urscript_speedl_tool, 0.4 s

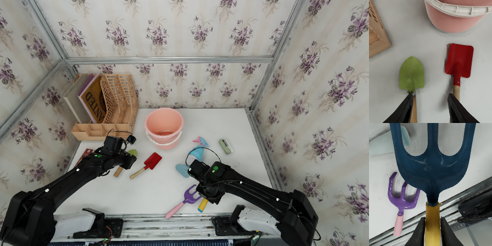R 108 780 235, 0 100 0, 83 1 -55, 20. L -272 768 423, 19 82 53, 89 9 -45, 50. Camera 875, 0 76 65, 100 -1 0

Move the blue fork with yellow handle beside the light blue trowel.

speedl(in_tool([0.076, 0.020, 0.064, 0.00, 0.01, 0.20]), a=5) # right
rq_move(255) # right
speedl(in_tool([-0.011, 0.053, 0.002, -0.13, -0.20, 0.11]), a=5) # left
rq_move(113) # left
